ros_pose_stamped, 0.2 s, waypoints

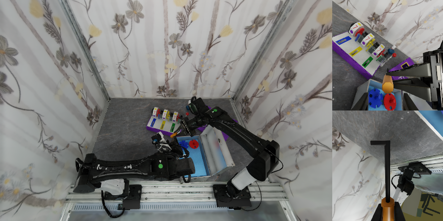R 242 7 257, -9 75 -66, -76 -48 -44, 15. L 182 39 290, 94 -11 -33, 12 -79 60, 42. Camera -127 73 901, 63 -1 -77, -1 -100 1
right_pose: {position: {x: 0.2422, y: 0.0066, z: 0.2567}, orientation: {x: -0.834, y: 0.366, z: 0.212, w: 0.354}}
right_gripper: {position: 0.0150}
left_pose: {position: {x: 0.1815, y: 0.0395, z: 0.2905}, orientation: {x: 0.781, y: 0.230, z: 0.535, w: 0.226}}
left_gripper: {position: 0.0421}

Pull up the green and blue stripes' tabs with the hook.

right_gripper: {position: 0.0000}
left_pose: {position: {x: 0.1940, y: 0.0377, z: 0.2833}, orientation: {x: 0.785, y: 0.234, z: 0.528, w: 0.225}}
left_gripper: {position: 0.0375}
